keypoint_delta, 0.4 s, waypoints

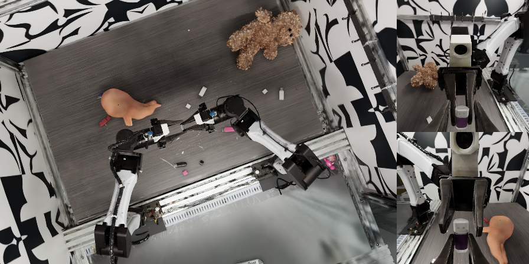R -48 1118 75, -94 1 -35, -35 1 94, 16. L -61 1093 71, 96 5 29, 29 -3 -96, 31. Camera 1389, 0 100 5, 100 0 0

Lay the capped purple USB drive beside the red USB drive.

R501500502497501508502500495 L500499502498499506501498495
